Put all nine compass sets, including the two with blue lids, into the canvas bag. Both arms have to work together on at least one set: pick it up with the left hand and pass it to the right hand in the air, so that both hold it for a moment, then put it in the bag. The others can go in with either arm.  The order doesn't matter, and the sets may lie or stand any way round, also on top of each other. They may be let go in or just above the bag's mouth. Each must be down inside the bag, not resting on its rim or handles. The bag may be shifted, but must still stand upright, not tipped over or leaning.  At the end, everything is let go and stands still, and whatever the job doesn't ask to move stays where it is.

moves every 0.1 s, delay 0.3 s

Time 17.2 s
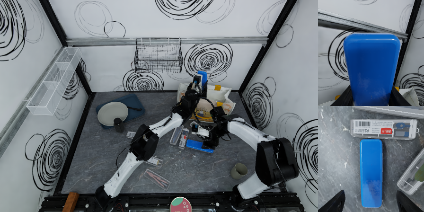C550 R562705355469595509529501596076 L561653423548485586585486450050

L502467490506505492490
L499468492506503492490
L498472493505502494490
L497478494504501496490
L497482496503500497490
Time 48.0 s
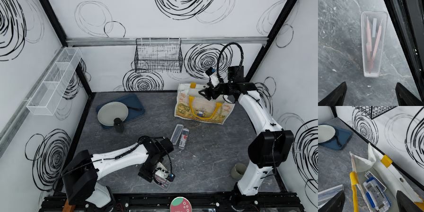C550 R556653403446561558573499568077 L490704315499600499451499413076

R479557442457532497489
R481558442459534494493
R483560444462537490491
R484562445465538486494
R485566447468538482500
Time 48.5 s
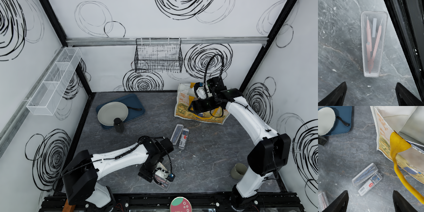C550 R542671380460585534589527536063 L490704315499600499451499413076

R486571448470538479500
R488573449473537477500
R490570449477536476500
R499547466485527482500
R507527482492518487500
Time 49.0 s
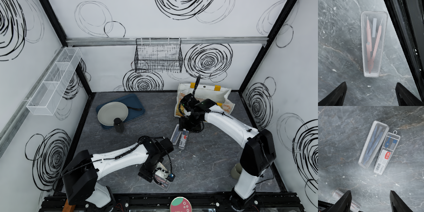C550 R530693359485598508598516491058 L490704315499600499451499413076

R512512494496511491500
R513508499498506493500
R512508498497504493500
R512508498497502494500
R511508498497501494500
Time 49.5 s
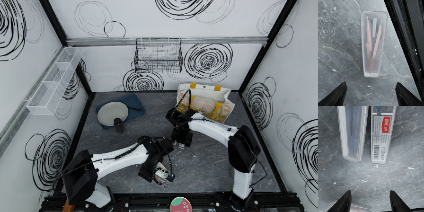C550 R527703351496600500595503469058 L490704315499600499451499413076

R507506498498500496500
R504504498
R501501499
hold
hold
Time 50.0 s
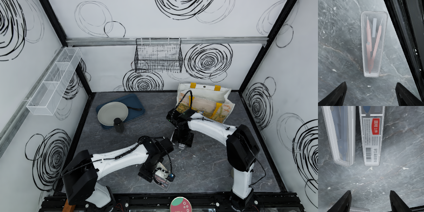C550 R529705351501600498595498468057 L490704315499600499451499413076

hold
R504518503
R510534508
R509543508
R502541509
R493528509504497503500
R491518509505497504500
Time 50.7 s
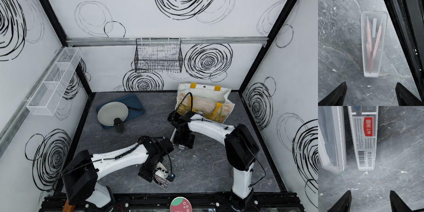C550 R534713350504600494594494466057 L490704315499600499451499413076

R494511515504497503500
R498507519503498503500
R500503523502498502500
R502500527503498502500
R500503521502498502500
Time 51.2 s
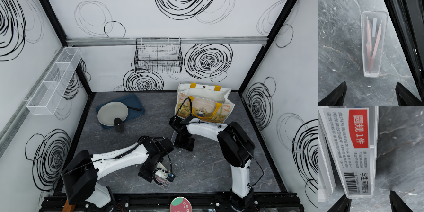C550 R534721352504600495594495467057 L490704315499600499451499413076

R499507513502498501500
R496509508502498501494
R496512507502498501494
R496516506501499500490
R496519505501499500492
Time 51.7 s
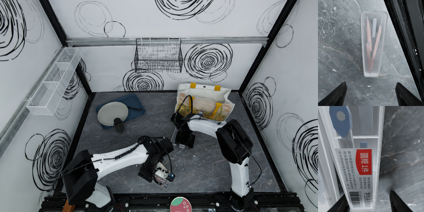C550 R535722357502600496595497467055 L490704315499600499451499413076

R497520505501499499487
R499520505501499498491
R500515504500499498484
R500511503500499498488
R501496502500499499467
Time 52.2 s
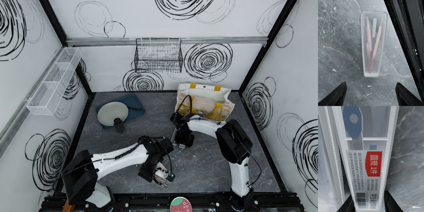C550 R533722358500600497595499468035 L490704315499600499451499413076

R502482501500499499467
R500457504502494504467
R496432508505489509490
R493408515511482516490
R489392517515477521490
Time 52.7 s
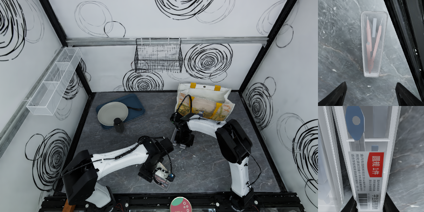C550 R534720358502600495595496469034 L490704315499600499451499413076

R491388520519473523490
R494394521521470522490
R502404526524468519490
R507409532528466516490
R516416539533465513490
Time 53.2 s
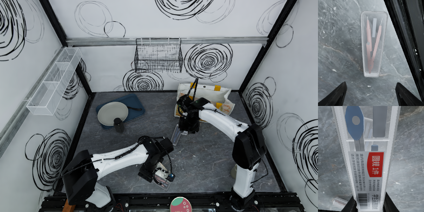C550 R534683368480597513598521495034 L490704315499600499451499413076

R522419545537465511490
R530430549541464507490
R533436553545464504490
R535450557549464500490
R535458560552464498490
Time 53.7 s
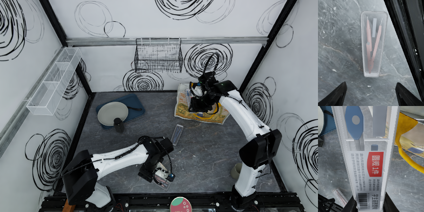C550 R546661384464587532591527530034 L490704315499600499451499413076

R535472562552465495490
R534485561549468492490
R530501558543473491490
R527511555539477491490
R512501539530482494490
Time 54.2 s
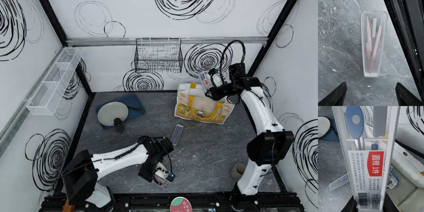C550 R569656404454569556577500564034 L490704315499600499451499413076

R499486525524486498490
R490471514520489500490
R486468507516490502490
R488472504513492502490
R488474503511493503490
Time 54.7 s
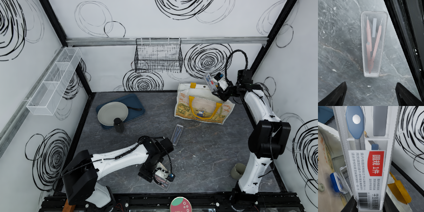C550 R579666417452560563567479571034 L490704315499600499451499413076

R490476503510494503490
R492480501508496502490
R494484500505497501490
R496488499503499500490
R499491498
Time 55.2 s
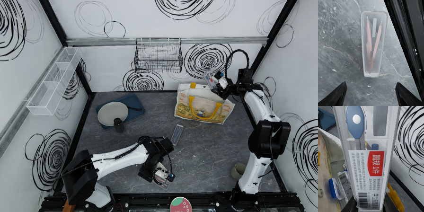C550 R577662419447554565563474573034 L490704315499600499451499413076

R501492499
R501494499
R501497500
hold
hold
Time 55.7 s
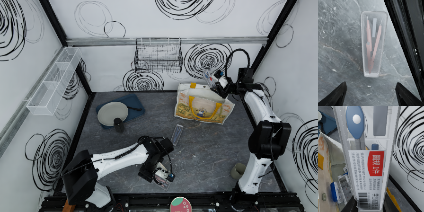C550 R576660419445552566562472573034 L490704315499600499451499413076

R502502500
R501503500
R501503500
R501503500
R501503500
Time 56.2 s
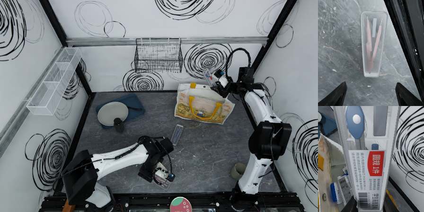C550 R576659419446552566562472573034 L490704315499600499451499413076

R501503500
R501503500
R501503500
R501502501
R501502500
R501501500500500500540
R501501500500500500540
R502500498500500500532
R504498496
R489498481489506503500
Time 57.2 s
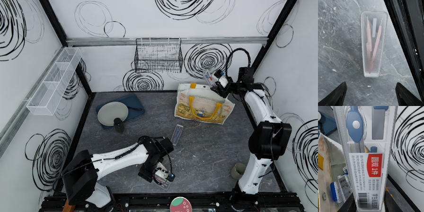C550 R576659419446552566562472573071 L490704315499600499451499413076

R473498465478512506500
R459500452469519507500
R452504445464524508500
R457516446461530506500
R464526449459535504500
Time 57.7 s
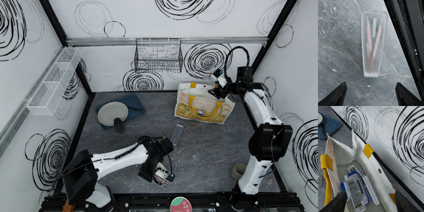C550 R569656412448558563568483572072 L490704315499600499451499413076

R468535453461539501500
R469539455463542499500
R471546459468544495500
R473551464472546493500
R477564473477546490500
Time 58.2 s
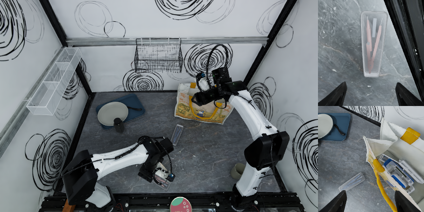C550 R544661389465582545589514544072 L490704315499600499451499413076

R479575480480546487500
R484582485485545486500
R488587487489543485500
R493586490494541486500
R495584495498539488500
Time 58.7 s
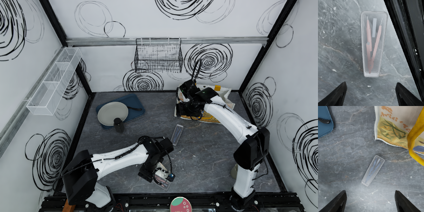C550 R527681378491594533599510497072 L490704315499600499451499413076

R502560500501529491500
R508537503502520493500
R512518504502512495500
R511513503501507495500
R512514501500505494500
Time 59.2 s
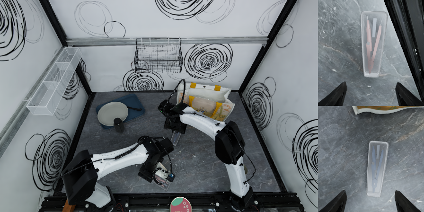C550 R522702375509596528594501465072 L490704315499600499451499413076

R512514500499503493500
R511514499499502494500
R508513498498501495500
R505510497498500496500
R502504499
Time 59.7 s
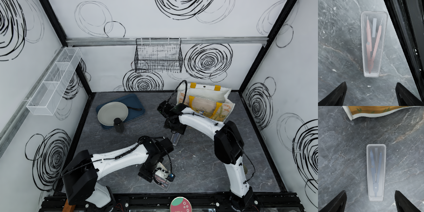C550 R523703376513595530592501460072 L490704315499600499451499413076

hold
hold
hold
hold
hold
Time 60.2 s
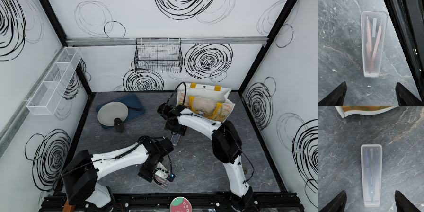C550 R524706376516594529591497459072 L490704315499600499451499413076

hold
hold
hold
R500514504500501501500
R502529507500503501500
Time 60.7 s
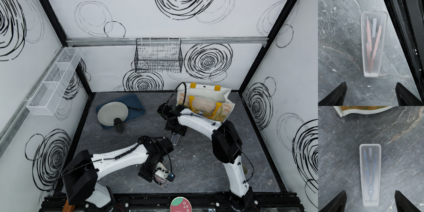C550 R525706375516595528591496459072 L490704315499600499451499413076

R502539508
R503545507
R501535507
R499525507502501503500
R497518507503501503493
R498517506502501503493
R499518504501501502490
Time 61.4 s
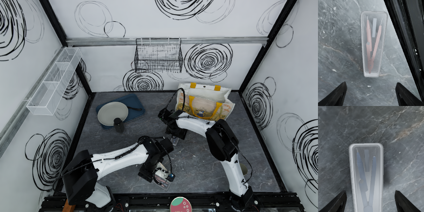C550 R526719376518595526591494458072 L490704315499600499451499413076

R500518503500501501493
R501520502500501501489
R502524500499501500492
R503525498498501499487
R505525497497501498491
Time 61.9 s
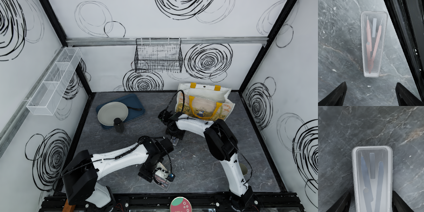C550 R525721378515594530591499458054 L490704315499600499451499413076

R505519496497501499484
R505514495496501499487
R504499494497499499460
R503485493497498499460
R502459497499491501460
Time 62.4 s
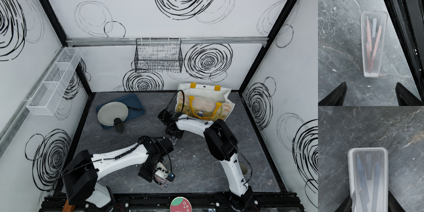C550 R525721379515594531591499458044 L490704315499600499451499413076

R500432501502484503490
R499403510508476508490
R498383518513471513490
R504377523518467515490
R510382525520464515490
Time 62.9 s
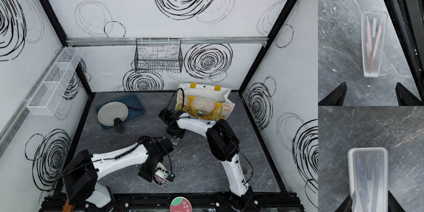C550 R526711378514594531595496468044 L490704315499600499451499413076

R516393527522462514490
R518397531526461514490
R520403536530459513490
R520403540535458513490
R520409543539457512490
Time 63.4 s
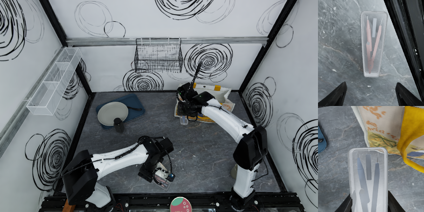C550 R536671389484585550599516503044 L490704315499600499451499413077

R520414543542457511490
R518429540544456509490
R516444540545456508490
R513469534543457506490
R512482530542459505490
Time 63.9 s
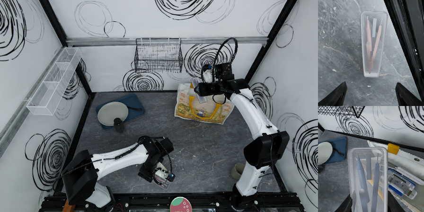C550 R554645407454561565587518545044 L490704315499600499451499413077

R508495521542461506490
R506506514541462506490
R498502504532470505490
R492491498524478503490
R489479492518485502490
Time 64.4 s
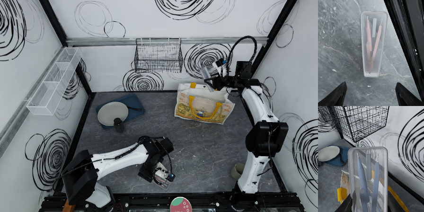C550 R567650422425531558561499579044 L490704315499600499451499413077

R488474490515488502490
R490477492512491502490
R491479492510492502490
R493482493508493502490
R494485494506495502490
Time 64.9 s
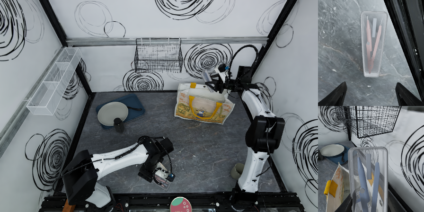C550 R567652423419524554553491584044 L490704315499600499451499413077

R496489495504497501490
R498492497
R499495497
R499496498
R500496498
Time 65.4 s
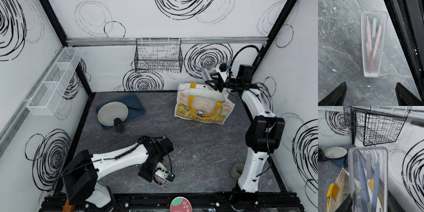C550 R566648422415519550548486587044 L490704315499600499451499413077

R500498499
hold
R501502501
R501503501
R501503501
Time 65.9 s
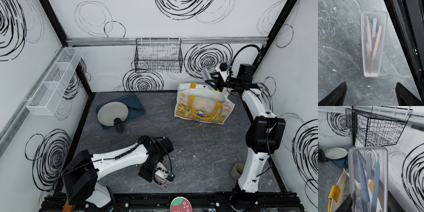C550 R565646421415518550548484586044 L490704315499600499451499413077

R501503501
R501503501
R501503501
R501503501
R501503501
R501503501
R501502501
R500502501
R501502500499500500536 L503518498500502500500
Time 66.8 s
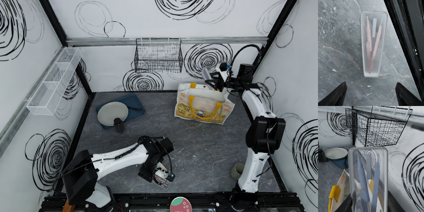C550 R565647421415519550548485586044 L490704315499600499451499413077

R501501500499500500536 L506536495500503500500
R503500499500500500531 L506545496500503500500
R505500497 L508543499
R491504478499495503500 L511530504503501496492
R475509459497490506500 L512522505503501495492
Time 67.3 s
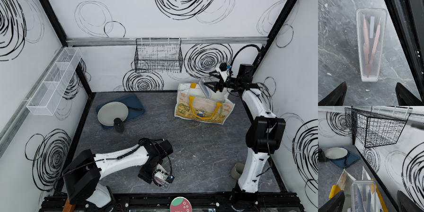C550 R565647421416519550548485586079 L489712313496600497450496413077

R461510443497486509500 L510517505503501496485
R452502437500483510500 L508516503502501498490
R449499435502481511500 L506514502501501499488
R452499436503481511500 L505512501501501499492
R455501436502481510505 L503509501501501499486
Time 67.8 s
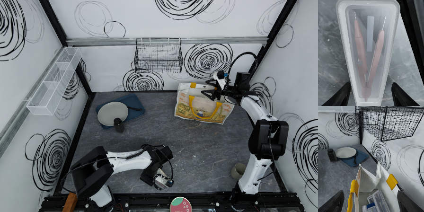C550 R557654406411518541541496591079 L490721314498600499450498414060

R456503436502481509505 L502510500500501500490
R456503436502481508500 L501506498499501500484
R457503436502481508500 L501503498500501500489
R459503437502482508500 L501491499500501500460
R462503440501483507500 L501478499499500500460
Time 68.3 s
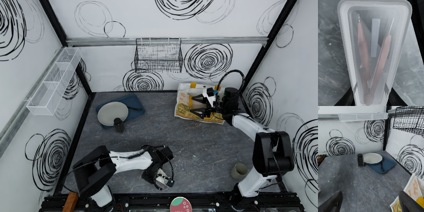C550 R535660376402508517517503599084 L491722315499600500450500414043

R476498461502489506500 L505465508498492490460
R490493481503494504500 L512455518498483478490
R499491496504498503500 L515455525497477469490
R502494500 L518460527495475465490
R502497500 L523466525493477463490
